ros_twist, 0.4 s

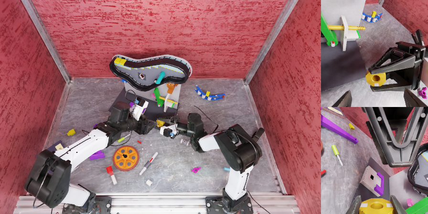R 346 -2 133, 35 92 -16, 67 -13 74, 37. L 329 44 179, 44 -75 -50, -65 -65 40, 68. Camera -132 21 962, 57 -3 -82, -1 -100 3

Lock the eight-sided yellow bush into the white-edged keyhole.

right_twist: {linear: {x: 0.000, y: 0.001, z: 0.001}, angular: {x: 0.01, y: 0.00, z: 0.01}}
right_gripper: {position: 0.000}
left_twist: {linear: {x: 0.000, y: -0.001, z: -0.001}, angular: {x: 0.00, y: 0.00, z: 0.00}}
left_gripper: {position: 0.069}
